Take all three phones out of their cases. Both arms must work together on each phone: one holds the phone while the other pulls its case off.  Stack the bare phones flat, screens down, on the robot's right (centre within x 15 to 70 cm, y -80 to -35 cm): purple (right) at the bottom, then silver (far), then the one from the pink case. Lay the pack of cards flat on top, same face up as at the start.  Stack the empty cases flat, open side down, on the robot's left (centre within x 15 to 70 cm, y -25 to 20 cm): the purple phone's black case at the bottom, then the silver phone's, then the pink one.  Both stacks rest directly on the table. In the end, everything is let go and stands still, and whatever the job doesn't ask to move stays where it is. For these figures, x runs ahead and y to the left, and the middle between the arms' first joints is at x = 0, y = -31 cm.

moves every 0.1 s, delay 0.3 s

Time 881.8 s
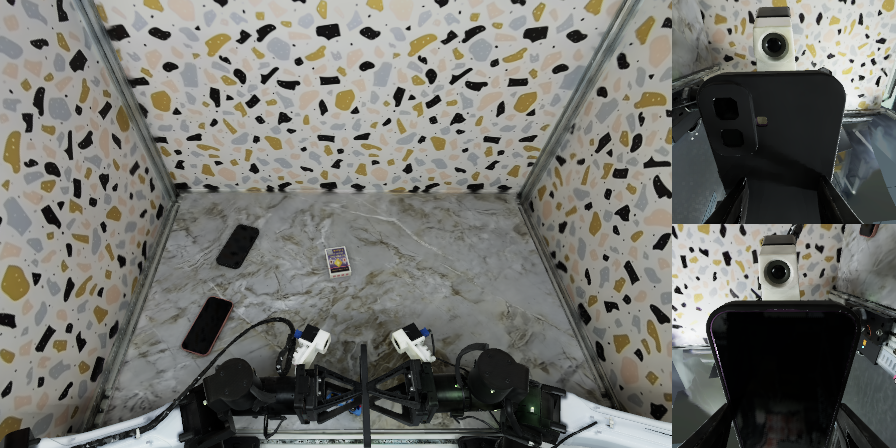C549 R513654295400505500505600498073 L512653295600494501494400500046

R498498500 L502502500
R498498500 L502502500
R498498500 L502502500
R498498500 L502502500
R498498500 L502502500
R498498500 L502502500
R498498500 L502502500
R498498500 L502502500
R498498500 L502502500
R498498500 L502502500
R497498500 L503502500
R496498500 L504502500
R496498500 L504502500
R496498500 L504502500
R496498500 L504502500
R496498500 L504502500
R496498500 L504502500
R496498500 L504502500
R496498500 L504502500
R496498500 L504502500
R496498500 L504502500
R496498500 L504502500
R496498500 L504502500
R496498500 L504502500
R496498500 L504502500
R495498500 L505502500
R494498500 L506502500
R494498500 L506502500
R494498500 L506502500
R494498500 L505502500
R494499500 L505502500
R494499500 L505502500
R494498500 L505502500
R494498500 L505502500
R494498500 L505502500
R494498500 L505502500
R494498500 L505502500
R494498500 L505502500
R494498500 L505502500
R494498500 L505502500
R493499500 L507502500
R492499500 L508501500
R492499500 L508501500
R492498500 L507501500
R492498500 L507501500
R492499500 L507502500
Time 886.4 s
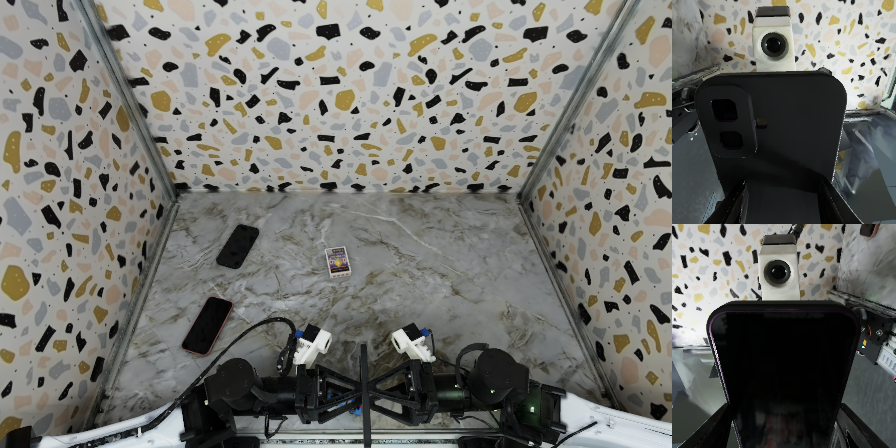C549 R513654295400505500505600498073 L512653295600494501494400500046

R492498500 L507501500
R492498500 L507501500
R492499500 L507501500
R492498500 L507501500
R492498500 L507502500
R492499500 L507502500
R492499500 L507501500
R492499500 L507501500
R492498500 L507501500
R491499500 L508501500
R490499500 L509501500
R490499500 L509501500
R490499500 L509501500
R490498500 L509501500
R490498500 L509501500
R490499500 L509501500
R490499500 L509501500
R490499500 L509501500
R490499500 L509501500
R490499500 L509501500
R490499500 L509501500
R490499500 L509501500
R490499500 L509501500
R490498500 L509501500
R492498500 L507502500
R495498500 L505502500
R497498500 L502502500
R499498500 L500502500
R501498500 L498502500
R503498501 L495503500
R503499501 L496503500
R502500500 L497503500
R502501500 L498505501
R502501500 L498506501
